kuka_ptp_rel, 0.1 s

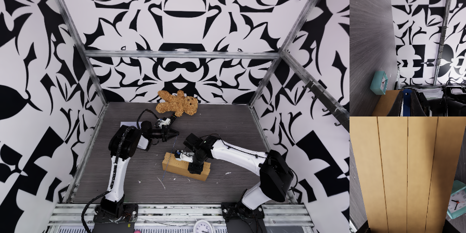R joints 47 91 63 -54 -4 -26, 198 -73 83, 3 15 -99, 96 -28 -1, 65. L joints -19 132 62 77 71 -93, 389 7 109, 0 -100 1, -3 1 100, 11. Camera -123 53 885, 64 -4 -77, -2 -100 3

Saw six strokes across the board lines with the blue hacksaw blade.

R: GRIP(50.4)
L: PTP_REL {A1 -0.05, A2 0.67, A3 1.94, A4 -1.26, A5 0.14, A6 0.06}
L: GRIP(0.0)
